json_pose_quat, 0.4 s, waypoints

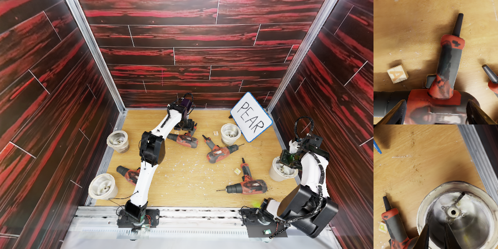R 229 -432 143, 37 -4 -93, -42 -90 -12, 19. L 479 73 95, 24 -14 -96, -19 -98 10, 72. Camera -134 62 897, 63 0 -78, 0 -100 -1
{"right": {"position": [0.229, -0.432, 0.143], "rotation": [0.020, -0.957, 0.221, -0.187], "gripper": 0.019}, "left": {"position": [0.479, 0.073, 0.095], "rotation": [0.061, 0.987, -0.086, 0.125], "gripper": 0.072}}

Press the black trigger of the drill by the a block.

{"right": {"position": [0.210, -0.451, 0.145], "rotation": [-0.027, -0.951, 0.254, -0.175], "gripper": 0.018}, "left": {"position": [0.485, 0.071, 0.081], "rotation": [0.051, 0.988, -0.079, 0.122], "gripper": 0.073}}
